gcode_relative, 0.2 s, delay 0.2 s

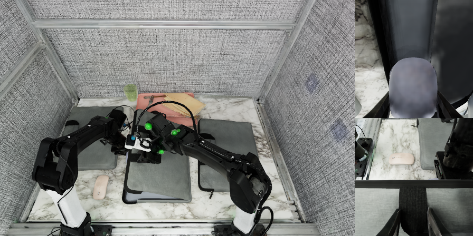R 248 91 188, -2 71 -71, 100 3 -1, 35. L 338 161 62, 0 -35 -94, 3 -94 35, 57. Camera -116 -54 887, 63 0 -78, 0 -100 0

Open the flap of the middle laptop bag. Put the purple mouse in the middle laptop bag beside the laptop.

T1 G91 G1 X0.0 Y0.0 Z0.0 A0.0 B0.0 C0.0 S20.5
T2 G91 G1 X-3.6 Y-0.5 Z-6.0 A0.4 B0.6 C-0.2 S45.6
